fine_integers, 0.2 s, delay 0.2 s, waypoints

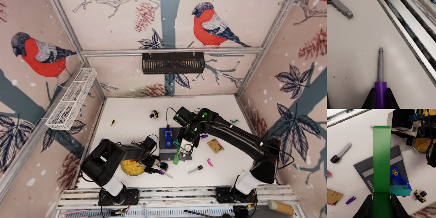R 199 -32 214, 3 22 -98, 38 90 22, 24. L 126 84 14, -30 -61 -73, -90 44 -1, 15. Camera -119 63 883, 64 0 -77, -2 -100 -1
19882,-3150,21406,-6026,-30541,-3492,2375,12629,8449,1356,12962,-20891,5161,1518

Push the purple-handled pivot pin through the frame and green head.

19982,-3156,21355,-6125,-30525,-3562,0,12642,8721,3593,13019,-20984,5080,0
